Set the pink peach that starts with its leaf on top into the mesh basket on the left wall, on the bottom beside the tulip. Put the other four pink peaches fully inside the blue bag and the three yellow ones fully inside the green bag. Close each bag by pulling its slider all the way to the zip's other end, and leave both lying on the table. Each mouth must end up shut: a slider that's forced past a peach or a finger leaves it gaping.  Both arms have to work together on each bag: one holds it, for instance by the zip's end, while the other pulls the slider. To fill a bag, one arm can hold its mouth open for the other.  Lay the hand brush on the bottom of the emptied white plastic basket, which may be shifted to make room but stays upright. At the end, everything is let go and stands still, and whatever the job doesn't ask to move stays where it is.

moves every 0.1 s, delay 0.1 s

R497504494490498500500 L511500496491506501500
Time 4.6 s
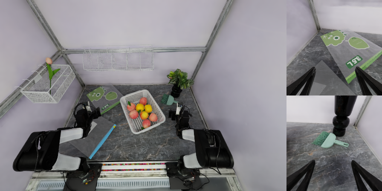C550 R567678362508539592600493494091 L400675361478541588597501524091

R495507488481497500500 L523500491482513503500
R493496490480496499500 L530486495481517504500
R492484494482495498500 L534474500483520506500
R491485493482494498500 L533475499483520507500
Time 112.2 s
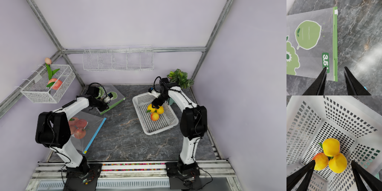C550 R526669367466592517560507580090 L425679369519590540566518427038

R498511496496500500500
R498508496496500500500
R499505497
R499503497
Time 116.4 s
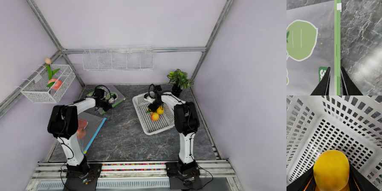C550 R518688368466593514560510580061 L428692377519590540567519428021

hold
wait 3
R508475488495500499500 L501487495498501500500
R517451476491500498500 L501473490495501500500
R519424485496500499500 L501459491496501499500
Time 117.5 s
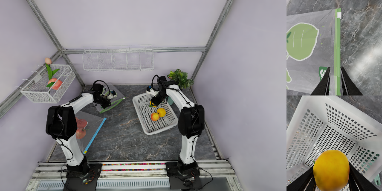C550 R522661369465591521561506579061 L430678377521591535566513426021

R452456505520501517500 L504460494494498488500
R438465502522502521500 L502462494493497487500
R434463506525503524500 L502467495492497487500
R434459512527505526500 L503474493489497486500
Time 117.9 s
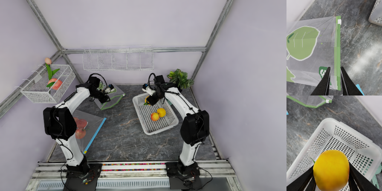C550 R507657365455583532560502580062 L430664379530589535568506427021

R435452516529507528500 L504479492488497486500
R435449517529508529500 L504479491487497486500
R436447516530509529500 L504477491488497486500
R438445516530509529500 L504475490487497486500
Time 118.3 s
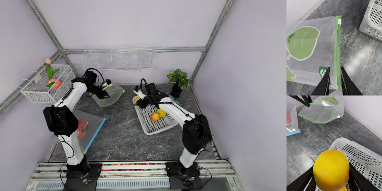C550 R487656364442566547563500578062 L431656380539588529570492429021

R440444515530509530500 L504475488486497485500
R441446513528509529500 L503474497490497487500
R442454511525508528500 L501474505494497488500
R444470514519506523500 L501483502496498491500
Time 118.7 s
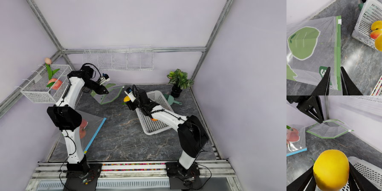C550 R468649363432541561566497575062 L431646384547584527570483431021

R447483517515505519500 L501494495495498493500
R453481530513505517500 L501501489493499495500
R456469540514505517500 L501501493495499496500
R471458534513505515500 L500500495497499497500
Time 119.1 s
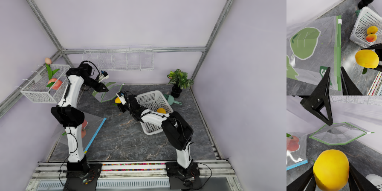C550 R452656368430532564568499574062 L432644383550583525570478432021

R485457522511504513500 L499500497498499497500
R494463510509502510500 L499500498
R496468508508502509500 L499499498
R496470507507502508500
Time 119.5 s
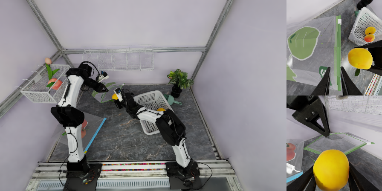C550 R449652372430526567569499572062 L431645383552582524570475433021

R496471507507502508500
R496475506506501506500 L500496500
R497483503504500505500 L500495500
R498493501 L500495500
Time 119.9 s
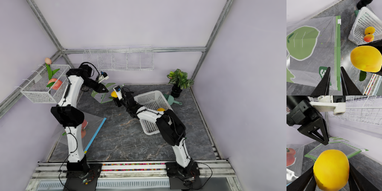C550 R448645374430517569570499571062 L432646382552582522570474434021

L500495500
R500503500 L500495500
R500504500 L500495500
R500504499 L500496500
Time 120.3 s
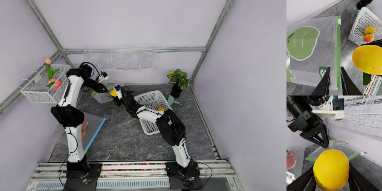C550 R448644374430516569570499571062 L432646382552582523570474433021

R500504499 L500496500
R500504499 L500498501
R500504499
R500504500
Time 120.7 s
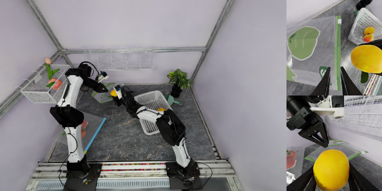C550 R448644374430516569570499571062 L432645382552582523570475433021

R500504500
R500503500
R500503499
hold
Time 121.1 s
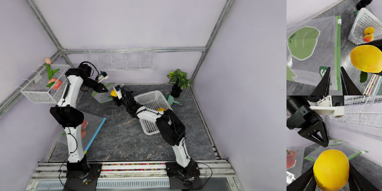C550 R448645374430516569570499571062 L432644382552582524570475433021

hold
hold
L500502501
L500503500
L500503500
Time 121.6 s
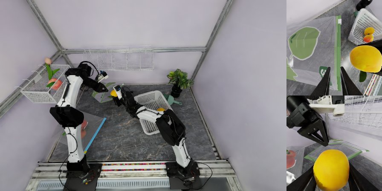C550 R448645374430517569570499571062 L432644382552582524570475433021

L500503500
L500503500
L500503500
R497506508 L500503500
R494513517 L500503500
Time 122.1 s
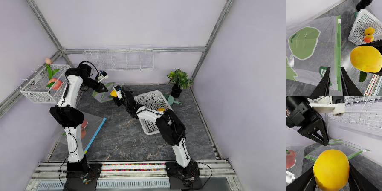C550 R448646374430517569570499571062 L432644383552582525570475433021

R489518523500500499500 L500503500
R486516526 L500503500
R485509525501500500500 L500503500
R483503524 L500503500
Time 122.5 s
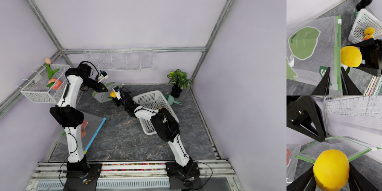C550 R443655381430520569570499571062 L432644383552582524570475433021

R481501523 L500503500
R481504523 L500502499
R481506523
R482506523501500501500
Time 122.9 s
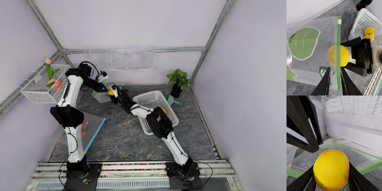C550 R436657387430518569570499571062 L432644383552582524570475433021

R489502516
R496499509
R501496505
R501493505
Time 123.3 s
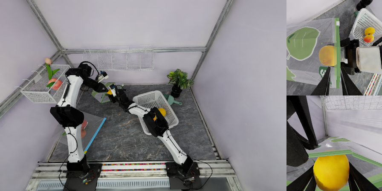C550 R433659390430519569570499571062 L432644383552582524570475433021

R501493505
R501492505
R501494504
R500498502 L500498500
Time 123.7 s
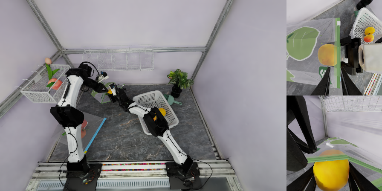C550 R434657392430517569570499571062 L432645382552582523570474433021

L500498500
L500498500
L500498500
L500498500
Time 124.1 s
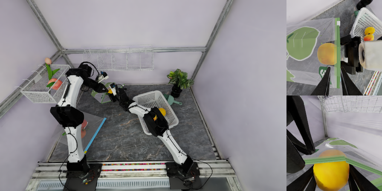C550 R434658392430517569570499571062 L432645382552582523570474433021

L500498500
L500498500
R500499499500500500530
R500499499500500500530
R500499500500500500517
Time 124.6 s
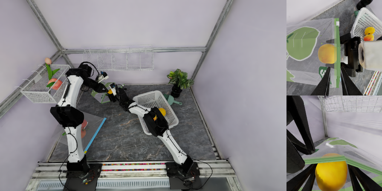C550 R434658392430517569570499571090 L432645383552582523570475433021

hold
hold
hold
hold
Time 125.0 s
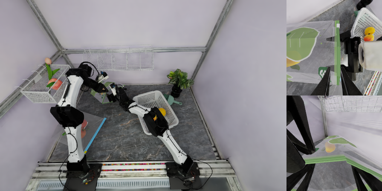C550 R433658392430517569570499571090 L432645383552582523570475433021

hold
R511491489501500501500
R522483478
R534482468500501499500
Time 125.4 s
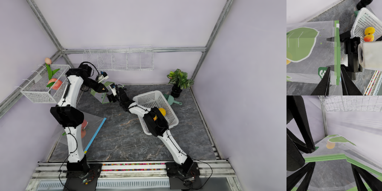C550 R436662389430522569570499571090 L432645383552582523570475433021

R539467466501503500500
R544455464500506499500
R548457462497509496500
R556469461492514491500
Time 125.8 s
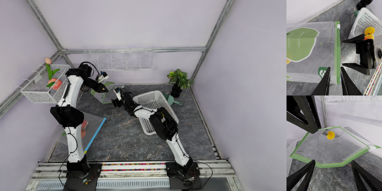C550 R449657378434529569572499569090 L432645383552582523570475433021

R561484458486517487500
R566500457482519483500
R570512458479520481500
R573517458478521480500
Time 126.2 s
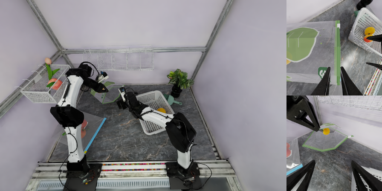C550 R465650366448544573581498558090 L432645383552582523570475433021

R574518457477521480500
R574516457478520481500
R574514456479520482500
R575514456481519484500
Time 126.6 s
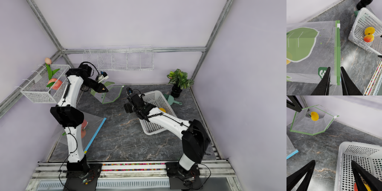C550 R484651356469565570590495544090 L432645383552582523570475433021

R578515455482518485500
R581517454484517486500
R582517455485516486500
R576515462489515490500
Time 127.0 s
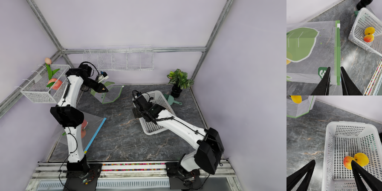C550 R503654344486578561594492532090 L432645383552582524570475433021

R567512469493513493500
R551522484496510495500
R536531497498507496500
R525547505497505494500
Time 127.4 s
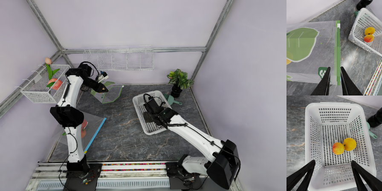C550 R520659338496582557597489522090 L432645383552582524570475433021

R519555508495502493500
R511541506497500495500
R506522503499499497500
R502504501
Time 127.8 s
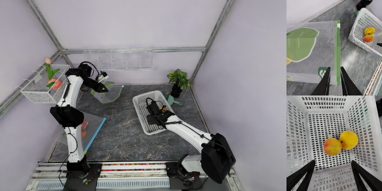C550 R524673340503585553597485519090 L432645383552582524570475433021

hold
R503502498
R504502496
R504503496
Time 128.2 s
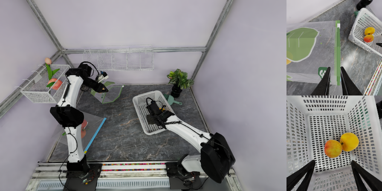C550 R524672341502584554597485520090 L432645383552582524570475433021

R504501496
R502498498
R502498499
hold
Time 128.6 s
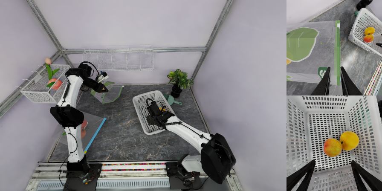C550 R524673340502584554597485521090 L432645383552582524570475433021

hold
hold
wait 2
R496508511502500501500
R492517522503500503500
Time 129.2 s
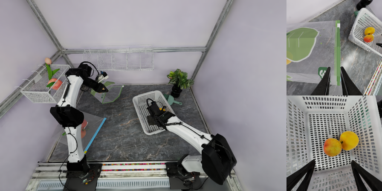C550 R524673340502584554597485520090 L432645382552582524570475433021

R492527527503500502500
R492533526
R495534521499499500500
R498533518498499500500
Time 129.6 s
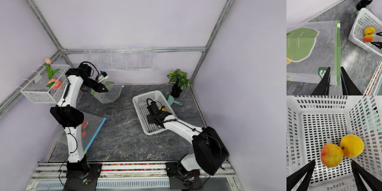C550 R524682347503584555597484519090 L431645382552582524570475433021

R497523513
R496514507
R495507503500498502495
R496506502500498501495
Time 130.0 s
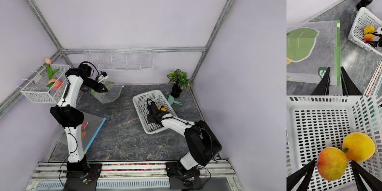C550 R525686350504584555597484519089 L431645382552582524570475433021

R496506501499498501491
R496505501499499501491
R497505500499499501491
R498504500499500500491
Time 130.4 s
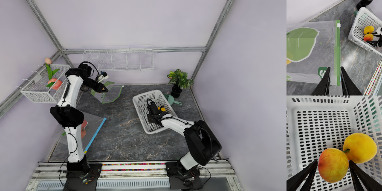C550 R524687350502584554597484520076 L431645382552582524570475433021

R499502500499500500491
R500501500499500500491
R500500500500500500491
R500500500500500500491
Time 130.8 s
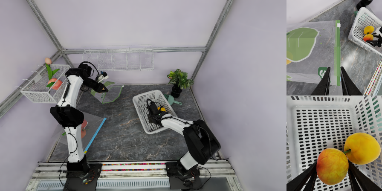C550 R524688350502584554597484520067 L431645382552582524570475433021

R500500500500500500491
R500500500500500500495
R500500500500500500495
R500500500500500500495
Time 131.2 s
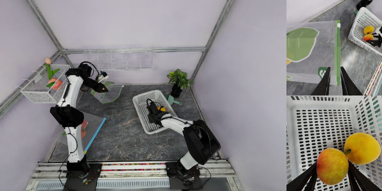C550 R524688350502584554597484520066 L431645382552582524570475433021

R500500500500500500506
hold
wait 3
R505480483496500497500
R511460466492500494500
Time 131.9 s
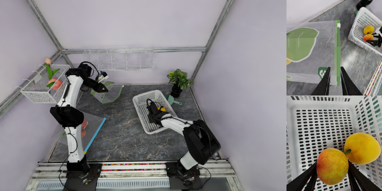C550 R524688350503584554597484520066 L431645382552582524570475433021

R507434465495501496500
R500414473502501500500
R486415488509500506500
R478425497513499509500
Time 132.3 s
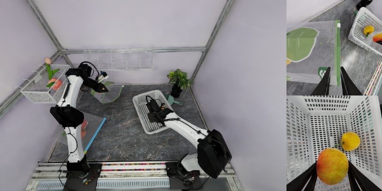C550 R521664344498584555596487523066 L431645382552582524570475433021

R464449506515494511500
R453463514518491513500
R443471521522488516500
R435473527524485518500
